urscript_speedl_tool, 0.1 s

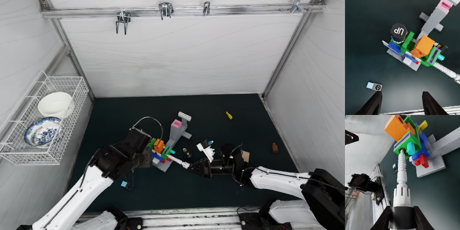R 80 750 328, -92 36 13, 36 71 60, 30. L -123 651 334, 9 84 53, 99 -10 -1, 59. Camera 875, 0 77 64, 100 1 0

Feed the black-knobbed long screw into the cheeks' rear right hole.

speedl(in_tool([0.017, -0.002, 0.025, 0.01, 0.02, -0.02]), a=5) # right
rq_move(207) # right
speedl(in_tool([0.000, 0.000, 0.000, 0.00, 0.00, 0.00]), a=5) # left
rq_move(87) # left
